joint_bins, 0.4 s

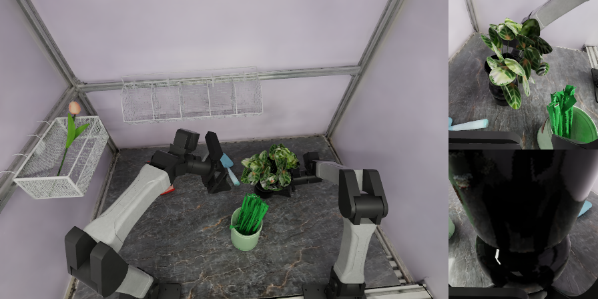R joints 0 122 77 -34 -69 -79, 400 -161 32, 7 93 -36, 100 -7 1, 61. L joints -25 86 83 -41 43 30, 299 53 250, 18 -84 -52, -97 -25 7, 74. Camera -96 43 858, 66 1 -75, 0 -100 -2

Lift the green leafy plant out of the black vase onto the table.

128 128 128 128 128 128 176 141 145 119 165 161 102 255
